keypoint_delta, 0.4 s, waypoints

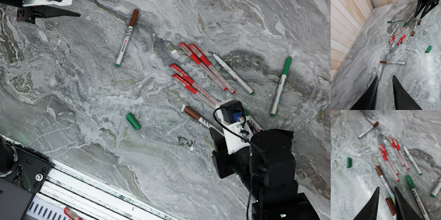R 112 673 58, -32 71 62, 92 6 39, 30. L -170 586 284, 80 60 3, -17 27 -95, 29. Camera 746, 0 99 14, 100 0 0

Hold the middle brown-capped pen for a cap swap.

R615510430456501436438496482 L500500500500501496501499504
